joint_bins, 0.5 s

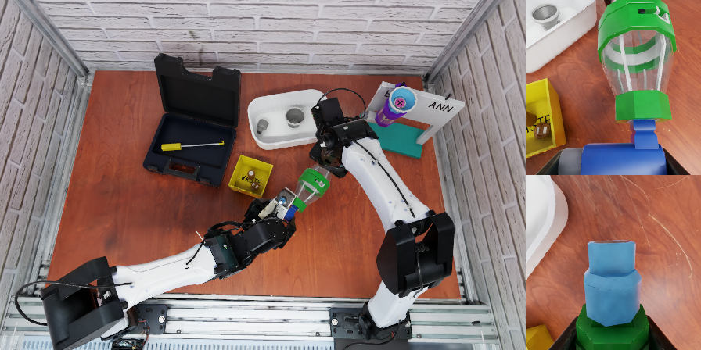R joints 18 110 91 -61 10 54, 398 -208 113, 21 -11 -97, -60 -80 -4, 44. L joints -62 100 56 1 -21 -16, 261 -74 105, 63 -45 -64, -60 -80 -3, 70. Camera 67 -30 911, 34 0 -94, 2 -100 1

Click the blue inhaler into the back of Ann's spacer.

128 128 128 128 128 128 0 132 137 140 126 131 131 84
